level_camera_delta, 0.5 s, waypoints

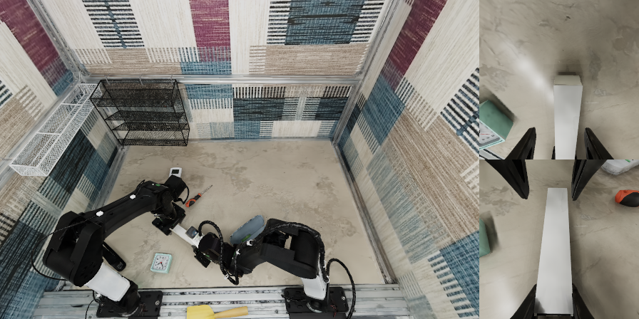R -171 866 299, -67 58 46, 56 -1 83, 28. L -259 826 349, 0 100 -2, 56 2 83, 49. Camera 890, -1 77 64, 100 1 0

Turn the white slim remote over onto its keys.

R500518500500500501482 L500500500500500500499
